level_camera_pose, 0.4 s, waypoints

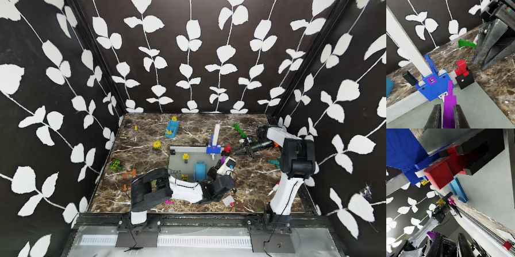R 241 756 443, -88 47 -10, 46 76 -46, 15. L 152 729 369, 29 25 92, 87 33 -36, 13. Camera 883, 1 77 63, 100 -1 0
R560689361412547490546576454015 L538682342529525592587533464013

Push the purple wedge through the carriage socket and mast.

R560690360412546490545576454014 L535690352510531595599510487000
